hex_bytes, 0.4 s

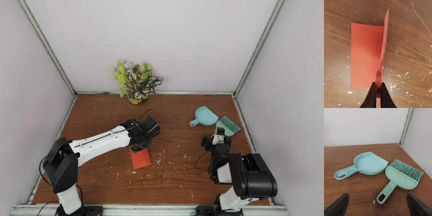R 277 785 468, 16 25 95, 99 1 -17, 88. L -101 771 406, -2 94 34, 92 -11 36, 8. Camera 879, 0 77 64, 100 0 0

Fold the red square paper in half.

80080080080080080000078A5B191E7617F77B5FFF
